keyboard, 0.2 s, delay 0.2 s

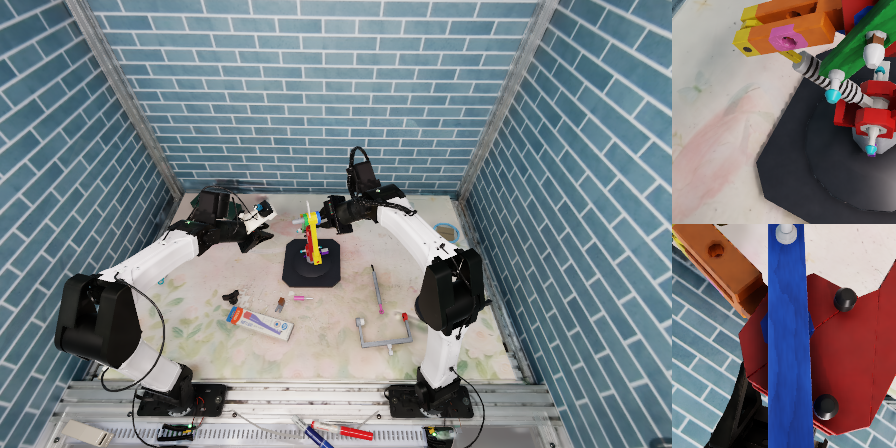R -46 618 536, -78 60 17, 24 54 -81, 13. L -191 672 548, 61 61 50, 47 23 -85, 32. Camera 861, 1 76 65, 100 -1 0

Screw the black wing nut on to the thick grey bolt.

R> x13 L> a17 f12 s18 k5 q1 j6
